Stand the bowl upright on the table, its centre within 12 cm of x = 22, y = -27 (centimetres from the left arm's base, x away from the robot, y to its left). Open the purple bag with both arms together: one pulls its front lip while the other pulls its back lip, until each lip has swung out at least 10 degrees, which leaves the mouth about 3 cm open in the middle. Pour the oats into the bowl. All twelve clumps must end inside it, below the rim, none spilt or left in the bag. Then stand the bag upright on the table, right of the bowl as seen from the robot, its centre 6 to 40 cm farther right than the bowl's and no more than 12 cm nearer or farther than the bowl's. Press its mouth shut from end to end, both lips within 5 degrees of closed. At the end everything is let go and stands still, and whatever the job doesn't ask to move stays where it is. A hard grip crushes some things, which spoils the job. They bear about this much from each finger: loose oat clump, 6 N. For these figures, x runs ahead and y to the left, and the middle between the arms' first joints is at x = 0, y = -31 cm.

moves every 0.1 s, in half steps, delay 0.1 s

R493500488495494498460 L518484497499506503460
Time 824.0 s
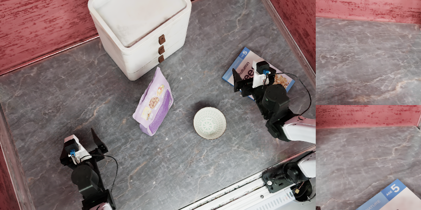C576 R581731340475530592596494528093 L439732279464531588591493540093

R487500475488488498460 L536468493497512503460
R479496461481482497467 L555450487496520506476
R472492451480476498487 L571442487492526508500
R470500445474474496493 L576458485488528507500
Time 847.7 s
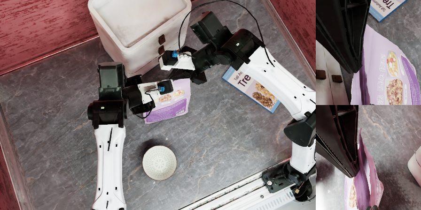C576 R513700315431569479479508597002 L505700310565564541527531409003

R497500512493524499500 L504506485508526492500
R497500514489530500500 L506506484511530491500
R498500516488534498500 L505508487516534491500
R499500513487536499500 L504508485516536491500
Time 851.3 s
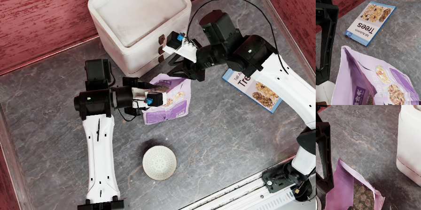C576 R514692320423564495511521597033 L505693304581552526503540409034

R584466514504492524500 L442472462484472498500
R579454507511488530500 L441488458480472498500
R582454504512486532500 L438496457478472499500
R582470504512484534500 L438500451480470500500
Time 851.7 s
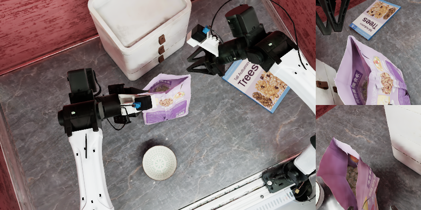C576 R526693323420559492511527596033 L498688299579553532515535408034

R580488498511484537500 L441504443480470500500
R575502492509482537500 L446504440482472499500
R547520482512482538500 L451506441485472500500
R523530477515482539500 L455516435484472498500
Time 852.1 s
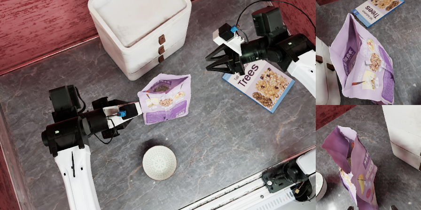C576 R541696325412546489504530595033 L487688290573556539531524408034

R507540471517484539500 L457522429482474499500
R495540474518486538500 L459522430485474500500
R488536477520490537500 L459522430487474501500
R483532481520492537500 L464528426486474502500
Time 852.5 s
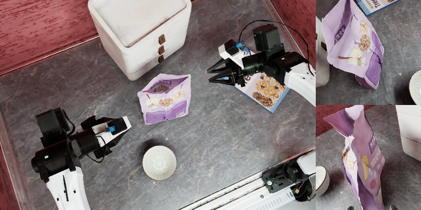C576 R543710320407533484495532595033 L480692279568558544544516411034

R482534484519492535500 L462526427487476501500
R478538483517490534500 L462528427486476502500
R477552482514490533500 L464530426485476500500
R482544484512492528500 L468532425483478501500
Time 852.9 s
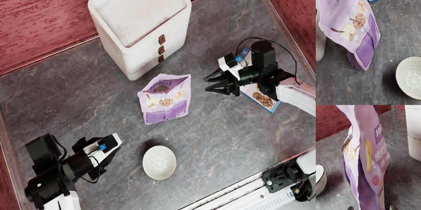C576 R542721316404521482489528595033 L474696267562561550556509418034

R486524488515494524500 L474530429485480500500
R489500494518496521500 L477526436487484501500
R491496495517498519500 L483524444489488500500
R494500492510498513500 L488518457491494499500
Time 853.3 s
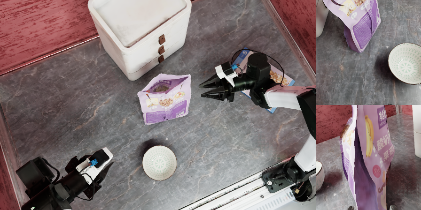C576 R540728315403512481484525595033 L469700257556564553566504425034

R497502493506498508500 L493516464491496499500
R498496496505498507500 L495514467492496501500
R498496496506500504500 L496512469494496501500
L496510471494496501500
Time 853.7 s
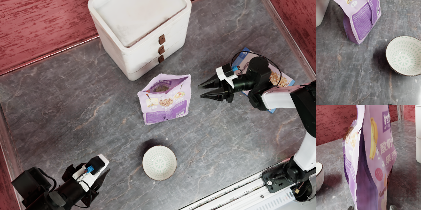C576 R539728314402509480482522596033 L467701253554565553569501428034

R501504497 L497510473494498501500
R499506498 L497512473493498499500
R500504500 L499512472493498499500
R500504500 L501510478
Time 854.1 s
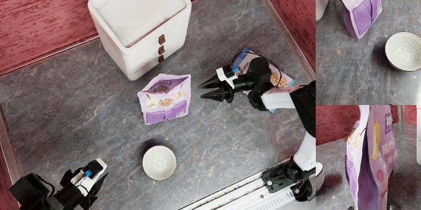C576 R539728314402508480482520596033 L466702250553566554571500430034

L504506483
L505504487
L504504489
L504504489
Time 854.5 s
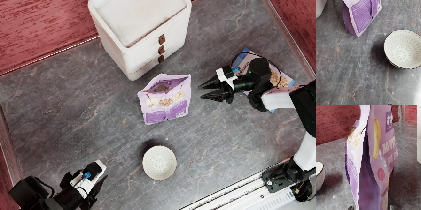C576 R539728313402508480482521596033 L465703249553566553572499430034

L504504489
L504504489
L503502492
L500502496
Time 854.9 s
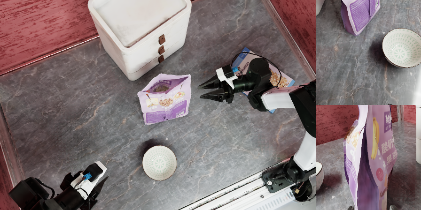C576 R539728314402508480482521596033 L466703248553567553571499430034

L500500500
hold
hold
R487502495498498501540
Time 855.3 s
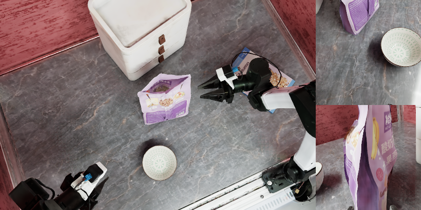C576 R539728314402508480482521596033 L466703247553567552571498430034

R474506489498498501540
R451508482500498500539
R440506482500498500519
R451498493503500501510
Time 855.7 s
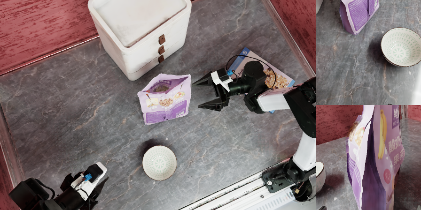C576 R534731310403509478480523595086 L466703247553567552571498430034

R456494504
R461492510503506503500
R461494510503504503500
R462492508
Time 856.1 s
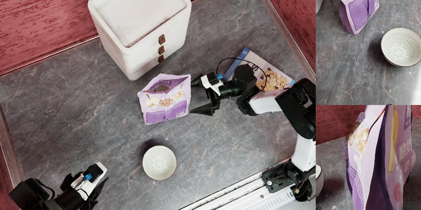C576 R528732308403510477479523595091 L466703247553567552571498430034

R471490508
R476490510502504504500
R478492509
R477492508
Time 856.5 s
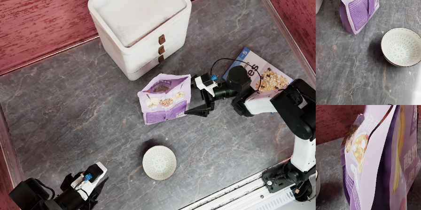C576 R523732307403510477480522595091 L466703247553567552571498430034

R477490508
R477488508504502505500
R482488510504502505500
R489490509
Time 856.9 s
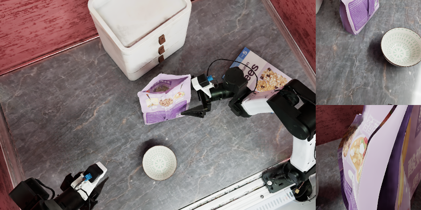C576 R521732306403510477480523595091 L466703247553567552571498430034

R493490509
R494490511
R495490509
R495490509
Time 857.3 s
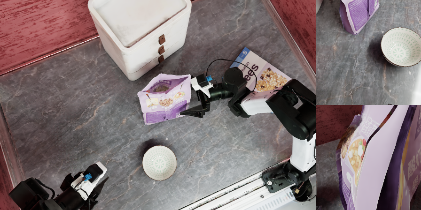C576 R520732307403510477480522595091 L466703247553567552571498430034

R495490509
R496492506
R500496504
hold
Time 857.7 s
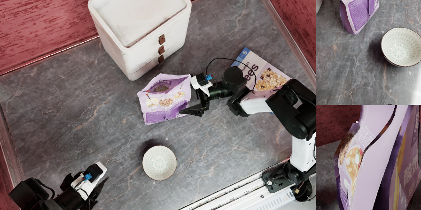C576 R520731307403509478480521596091 L466703247553567552571498430034

hold
hold
R500502500500500500460
R500500500500500500460
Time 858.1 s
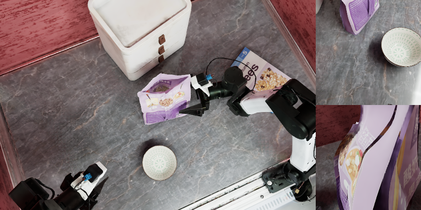C576 R519731307403508478480521596091 L466703247553567552571498430034

R500500500500500500460
R500500500500500500460
R500500500500500500460
R500500500500500500460
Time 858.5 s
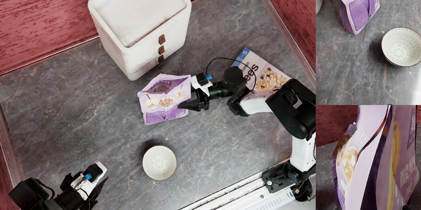C576 R519731308403508478480521596055 L465703247553567552571499430034

R500494500
R500488500
R500470500
R500454500
R500432500
R501414497
R500418500506498504490
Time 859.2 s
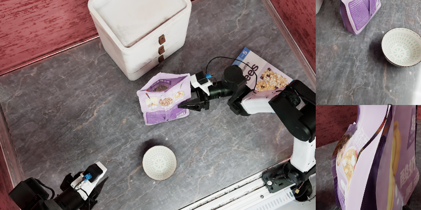C576 R520730308403511479482525595055 L465703247553567552571499430034

R498424501510498509490
R496436502513498510490
R497440499514498512490
R498438501517498514490
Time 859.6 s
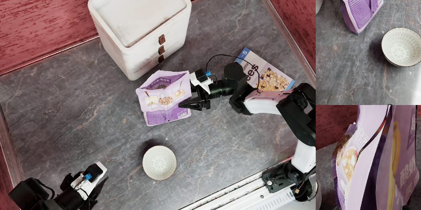C576 R520728307403514478483530594055 L465703247553567552571499430034

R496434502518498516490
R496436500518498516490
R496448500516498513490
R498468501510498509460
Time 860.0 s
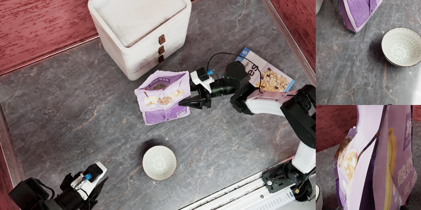C576 R520721308403510479482524596034 L465703247553567552571499430034

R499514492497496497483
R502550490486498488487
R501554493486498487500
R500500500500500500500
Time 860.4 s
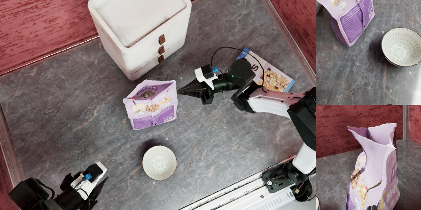C576 R519714309402505478479514597000 L465703247553567552571499430034

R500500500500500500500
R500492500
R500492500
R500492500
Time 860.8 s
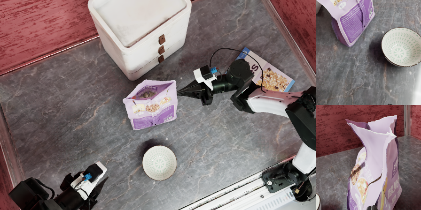C576 R519715308403505478479516596000 L465703247553567552571499430034

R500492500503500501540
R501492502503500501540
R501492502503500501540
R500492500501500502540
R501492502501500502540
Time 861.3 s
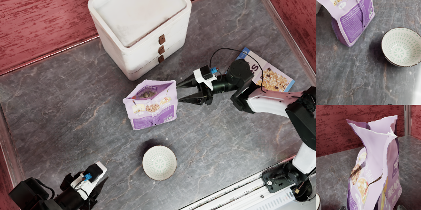C576 R519715308403505478479516596056 L465703247553567552571499430034

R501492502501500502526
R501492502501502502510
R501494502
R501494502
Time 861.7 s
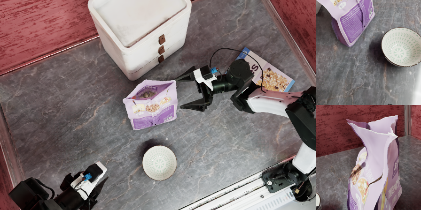C576 R519715308403505478479515596092 L465703247553567552571499430034

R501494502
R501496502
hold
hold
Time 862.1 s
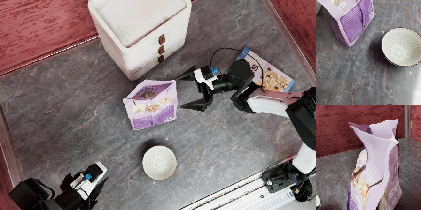C576 R519714308403505478478514597092 L465703247553567552571499430034

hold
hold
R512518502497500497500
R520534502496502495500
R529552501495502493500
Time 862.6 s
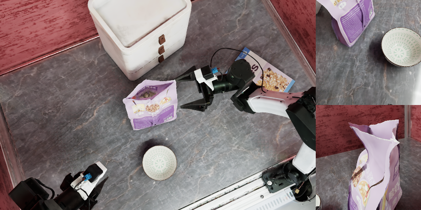C576 R519715308403505478479515597092 L465703247553567552571499430034

R531560502495502493500
R528558505495502493500
R523560503496500495500
R518556501496498495500
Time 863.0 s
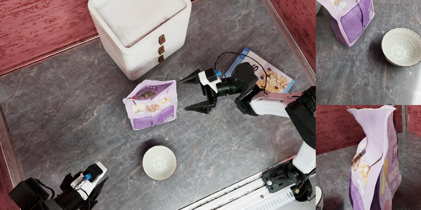C576 R523719308402506480481518597092 L465703247553567552571499430034

R515552500496498495500
R513544501496498495500
R513542499
R513546499496498495500
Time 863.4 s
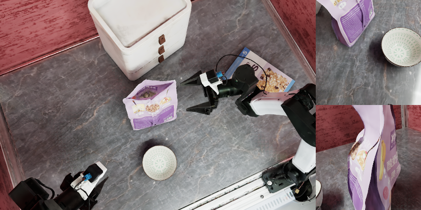C576 R525723308402507480482519596092 L465703247553567552571499430034

R514548498495498493500
R513548499495498493500
R511540500498498494500
R508536499
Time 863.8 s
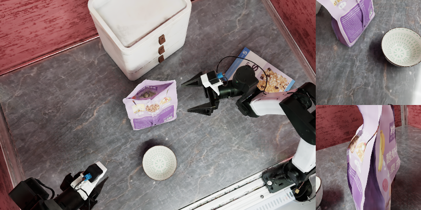C576 R526726308402507480482520596092 L465703247553567552571499430034

R508534499
R508532499
R508532499496498495500
R506532499496498495500
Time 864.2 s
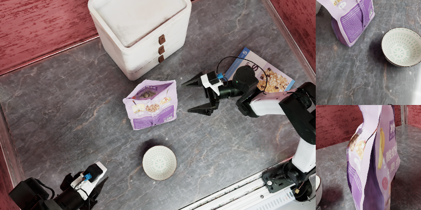C576 R526726308402508480482520596092 L465703247553567552571499430034

R506528499
R504516498
R501506497
hold
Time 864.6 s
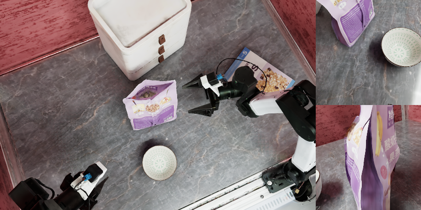C576 R527730308403509480482522596092 L465703247553567552571499430034

hold
hold
R486502497500498500500
R472504495
R449502492501494502500
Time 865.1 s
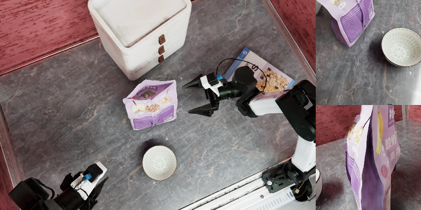C576 R527731307403509479482522596092 L465703247553567552571499430034

R433498492502494504500
R441492495
R451492497
R457490501
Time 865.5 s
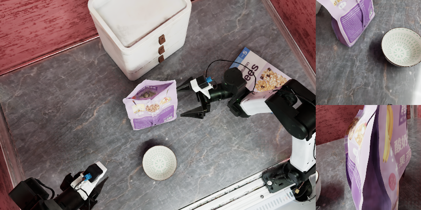C576 R520733305404509474477521595092 L465703247553567552571499430034

R455490502
R457490501
R464490502
R469490504
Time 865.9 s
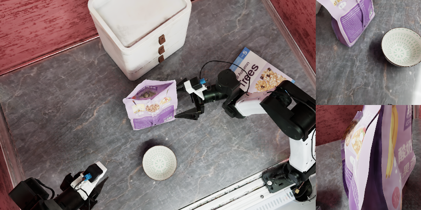C576 R515733304404509474477521595092 L465703247553567552571499430034

R471492504
R470492502
R470494500
R470494502
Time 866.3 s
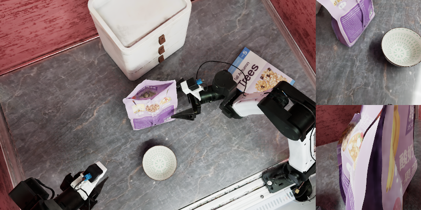C576 R512733303404509475477520595092 L465703247553567552571499430034

R476494504
R483494505
R486494504
R486492504
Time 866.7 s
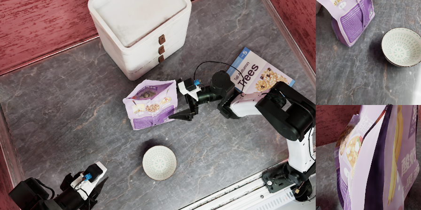C576 R511733303404509475477520595092 L465703247553567552571499430034

R486492504
R486492504
R490494502
R494498502
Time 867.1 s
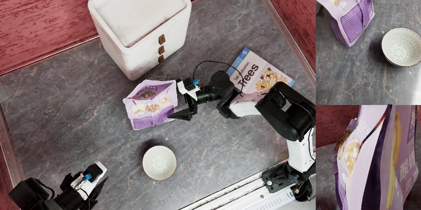C576 R509732304403508476478520595092 L465703247553567552571499430034

hold
hold
hold
hold
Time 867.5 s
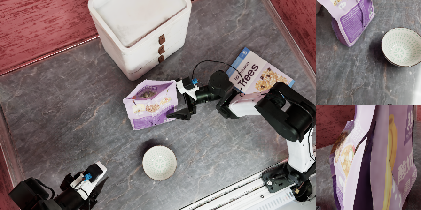C576 R509732304403509476479521595092 L465703247553567552571499430034

hold
R499500498502500499460
R499500498502500499460
R500498500502500499460
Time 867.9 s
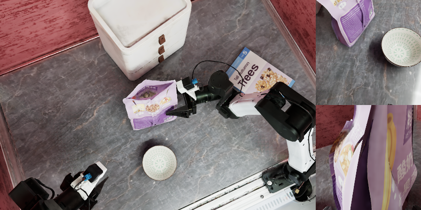C576 R509732304403509476479522595064 L465703247553567552571499430034

R500498500502500499460
R500498500503500501460
R500498500503500501460
R500492500
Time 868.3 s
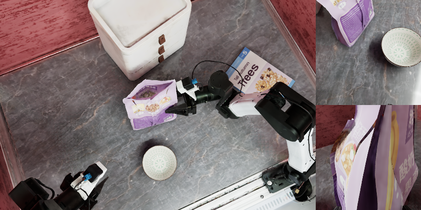C576 R509732304403509476479522595055 L465703247553567552571499430034

R500486500
R500468500
R500452500
R500430500
R500410500
R500416500506498508490
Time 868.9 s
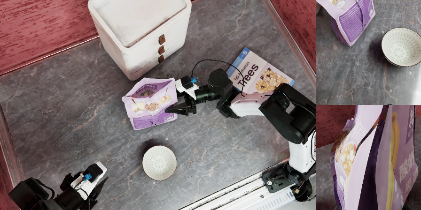C576 R509731304404513477481526595055 L465703247553567552571499430034

R498420501510496513490
R496426502514496518490
R494428502517496519490
R494424502518496521490
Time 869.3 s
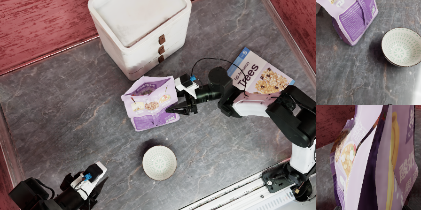C576 R510730304404516477483531594055 L465703247553567552571499430034

R494424502518496521490
R496428502518496521490
R496440502514496518490
R499460498511496515490
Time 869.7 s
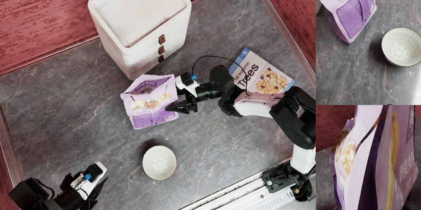C576 R509725304404513477481527595055 L465703247553567552571499430034

R499480498508498508490
R501494497
hold
hold
